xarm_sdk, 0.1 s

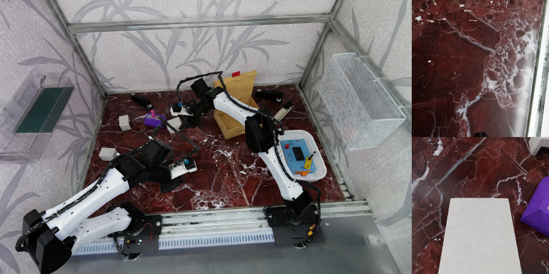R 410 124 108, -11 78 -62, 97 23 11, 44. L 122 112 131, 11 -56 -82, -98 -20 0, 0. Camera -199 32 872, 57 -2 -82, -6 -100 -2
right.set_servo_cartesian([410.1, 124.5, 108.3, 169.9, -51.1, 111.2])
right.set_gripper_position(399)
left.set_servo_cartesian([121.9, 112.4, 130.7, 179.9, -34.6, -78.4])
left.set_gripper_position(0)

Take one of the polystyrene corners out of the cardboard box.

right.set_servo_cartesian([412.3, 144.6, 82.3, 174.8, -63.3, 108.6])
right.set_gripper_position(0)
left.set_servo_cartesian([121.8, 112.6, 130.6, 180.0, -34.6, -78.4])
